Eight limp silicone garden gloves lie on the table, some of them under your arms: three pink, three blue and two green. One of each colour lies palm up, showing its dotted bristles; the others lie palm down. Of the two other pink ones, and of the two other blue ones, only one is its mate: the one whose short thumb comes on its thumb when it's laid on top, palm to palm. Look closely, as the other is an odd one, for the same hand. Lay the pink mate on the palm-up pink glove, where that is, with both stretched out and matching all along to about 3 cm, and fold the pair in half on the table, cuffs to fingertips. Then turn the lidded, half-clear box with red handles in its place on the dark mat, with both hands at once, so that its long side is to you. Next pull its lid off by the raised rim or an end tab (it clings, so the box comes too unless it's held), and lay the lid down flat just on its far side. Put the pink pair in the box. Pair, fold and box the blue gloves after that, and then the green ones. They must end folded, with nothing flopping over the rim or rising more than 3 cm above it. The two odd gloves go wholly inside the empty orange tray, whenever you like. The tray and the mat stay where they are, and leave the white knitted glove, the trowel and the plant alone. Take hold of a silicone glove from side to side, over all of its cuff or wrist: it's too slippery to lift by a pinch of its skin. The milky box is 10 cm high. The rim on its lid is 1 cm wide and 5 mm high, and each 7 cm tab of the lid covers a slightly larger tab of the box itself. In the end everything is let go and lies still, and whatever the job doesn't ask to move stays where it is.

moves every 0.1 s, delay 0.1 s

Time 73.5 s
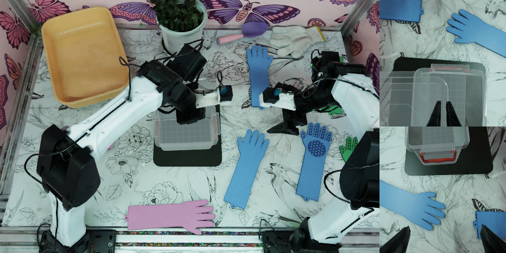C568 R555688334438578498499501600091 L508684333545589505509501400009

R497493497500498503500 L492502533
R497493498500498503500 L492503537501498499492
R497493499500499503500 L491504537502498498492
R497494499500499503500 L493503533502498497492
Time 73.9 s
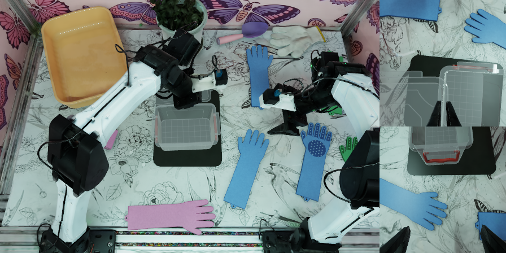C568 R555688333437578497497502600091 L506684346546588508512502401009

R498495500 L493504537503498496492
R499496500 L493506540505498495492
R500498500 L496505532504499496492
L497512528503499497492
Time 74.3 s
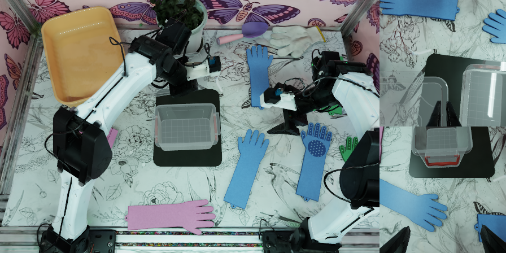C568 R554687333436576497497501600091 L503686356549587512516505401009

L500517525503499498492
L502527519501500499492
L501535515499500500492
L500540510497500502492
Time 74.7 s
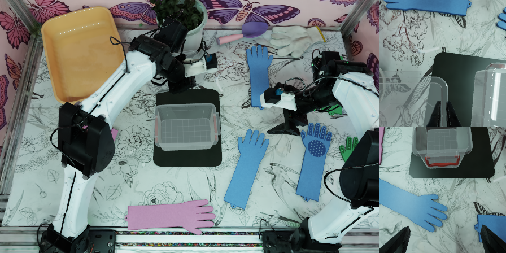C568 R554687333435576497497502600091 L503692360549586513516505402009

L499541506495500503492
L499534504495500503492
L498530504496499502492
L499524504498499502492
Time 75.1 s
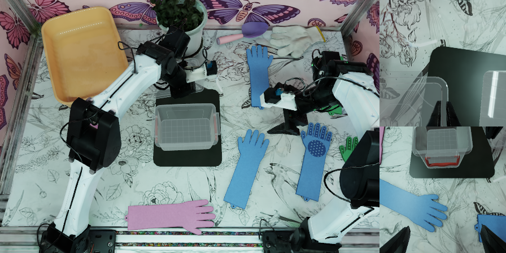C568 R554687333435576497497502600091 L503704360546589507516500401009

L499520505499500501492
L499519505
L498523503498499502492
L498522502498499502492
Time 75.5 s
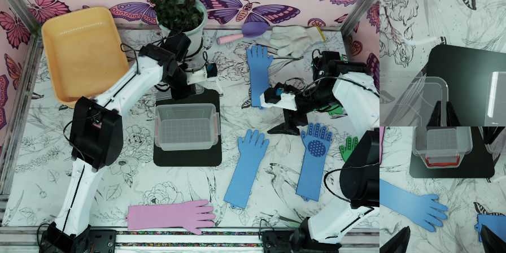C568 R554687333435576497497502600091 L503707361546589507516500401009

L498521502
L498521502
L498520502
L497520502498500502492
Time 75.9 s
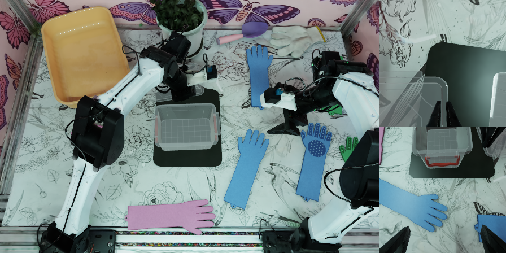C568 R554687333435576497497502600091 L503709361546589507516500401009

L497520501
L497517501
L498514502
L498512502499499501517
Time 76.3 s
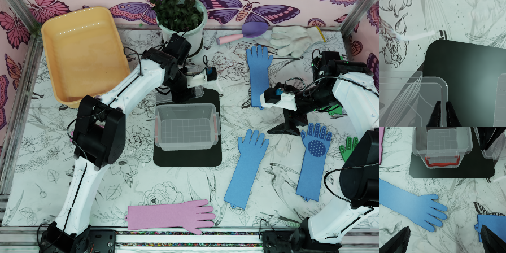C568 R554687333435576497497502600091 L503711361545589506516499401009

L497512502499499501517
L497512501499499501514
L497512500
L497511500
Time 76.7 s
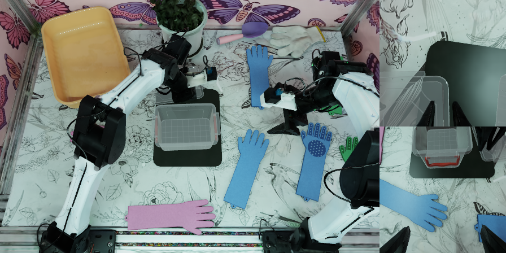C568 R554687333435576497497502600091 L503712361545589507516499401025

L497508500
L497505501
L498501501
L498501501
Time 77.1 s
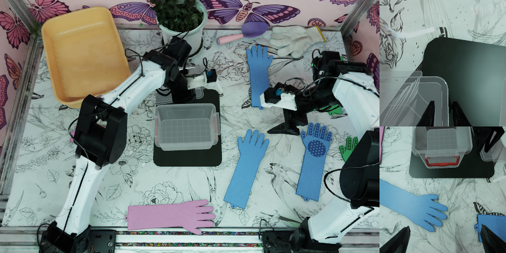C568 R554687333435576497497501600091 L503714361545589506517498401025

L498501501
L498501501
L498501501
L498501500
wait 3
L499499500
L499498500
L498492500
L497485500
L494475500
L493464500
L490452501502501498500
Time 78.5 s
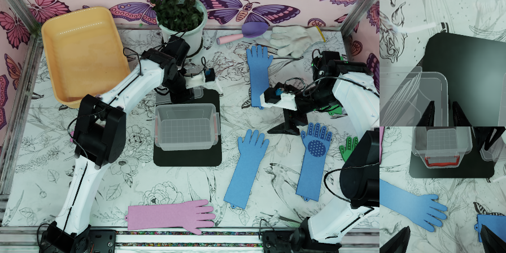C568 R554687333435576497497501600091 L501713361543590505518497402025

L488442500504502497500
L481436496505503498500
L477427494506504497500
L473431488506507499500
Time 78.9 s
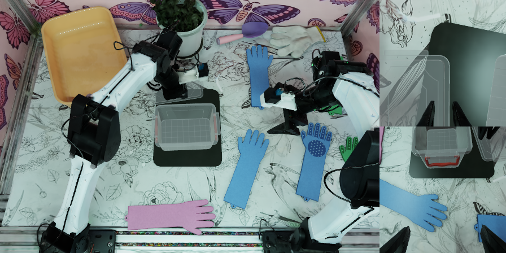C568 R554687333435576497497501600091 L493705361542591504519495402025

L469442482505509501500
L472457478502509502500
L469472472500510504500
L467479470500511506500
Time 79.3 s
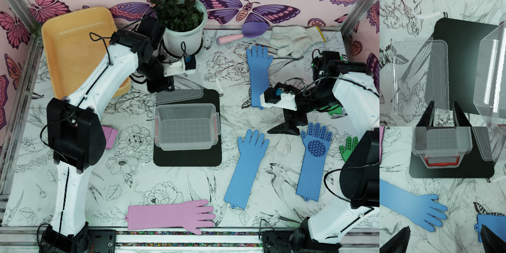C568 R554687333435576497497501600091 L483694358540592504514498401025

L464480468500512507500
L474477476502510505500
L474476477504510504500
L472480475504511504500
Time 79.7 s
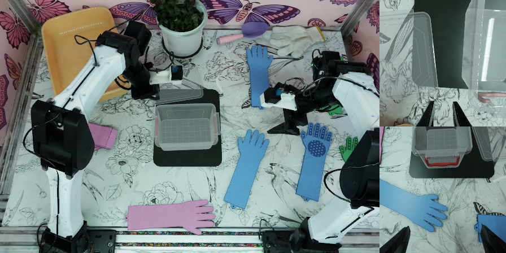C568 R554687333435576497497501600091 L473694351533594498508496400025

L466482471503512505500
L474481480504510503500
L474483480505510504540
L473487477504511504540
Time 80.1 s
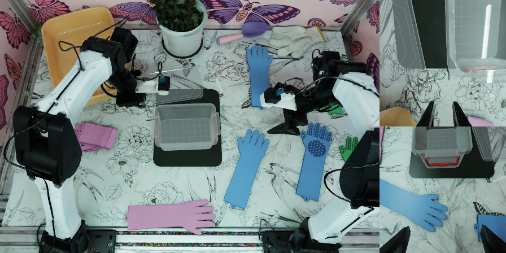C568 R554687333435576497497502600091 L463694345528596496501495400035

L468490473504512505540
L475487483505510504523
L475489485507510504512
L474492484507511504500
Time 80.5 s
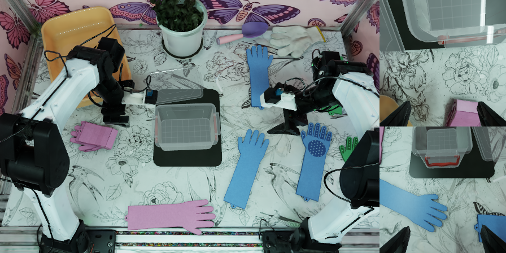C568 R554687333435576497497502600091 L453696337521597493495494400086

L470495478506511505500
L475492485506510504500
L480491489506510503500
L484491491506509502500
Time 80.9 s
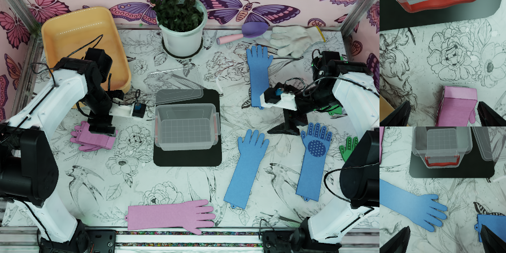C568 R554687333435576497497502600091 L444699331515599492488494401086

L484492490505508502500
L486491491505507502500
L490490494505507502500
L493489495505506501500
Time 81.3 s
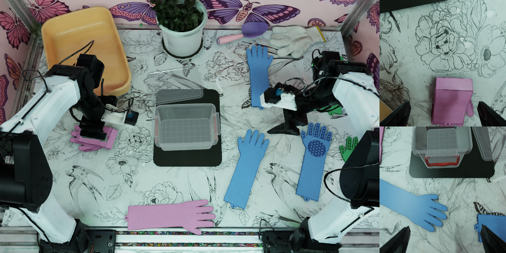C568 R554687333435576497497502600091 L438701328512599493483495402086

L495489495505505500500
L495489495504505500500
L495489495504505500500
L495489496504505501500
